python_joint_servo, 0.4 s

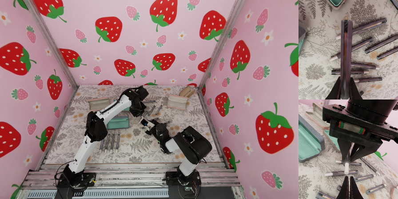R joints 34 95 19 65 0 -31, 330 -88 109, 82 53 -19, 55 -67 50, 5. L joints -42 140 139 -75 1 -78, 385 -46 101, 15 -17 -97, 57 -79 23, 15. Camera -148 -78 893, 65 -3 -76, -2 -100 3
right.servo_j([0.598, 1.650, 0.323, 1.127, 0.005, -0.537])
right.gripper.move(0.005)
left.servo_j([-0.739, 2.447, 2.422, -1.311, 0.024, -1.365])
left.gripper.move(0.015)

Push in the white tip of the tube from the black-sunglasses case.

right.servo_j([0.607, 1.696, 0.366, 1.130, 0.011, -0.536])
right.gripper.move(0.004)
left.servo_j([-0.738, 2.429, 2.401, -1.293, 0.028, -1.366])
left.gripper.move(0.000)
